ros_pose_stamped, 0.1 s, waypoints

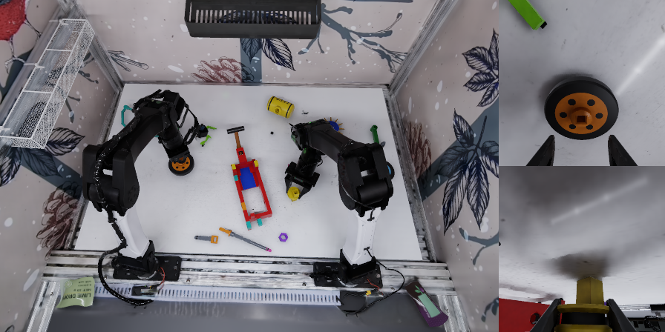R 250 -150 33, -45 22 -87, -45 -90 0, 41. L 358 242 75, 1 0 -100, -86 -52 -1, 46. Camera -100 -22 908, 45 3 -89, 4 -100 -1
right_pose: {position: {x: 0.2504, y: -0.1497, z: 0.0327}, orientation: {x: -0.941, y: 0.221, z: 0.251, w: 0.060}}
right_gripper: {position: 0.0410}
left_pose: {position: {x: 0.3579, y: 0.2418, z: 0.0752}, orientation: {x: -0.871, y: 0.492, z: -0.004, w: 0.003}}
left_gripper: {position: 0.0460}

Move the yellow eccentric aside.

right_pose: {position: {x: 0.2504, y: -0.1497, z: 0.0427}, orientation: {x: -0.942, y: 0.222, z: 0.246, w: 0.057}}
right_gripper: {position: 0.0000}
left_pose: {position: {x: 0.3572, y: 0.2419, z: 0.0748}, orientation: {x: -0.873, y: 0.489, z: 0.001, w: 0.002}}
left_gripper: {position: 0.0458}
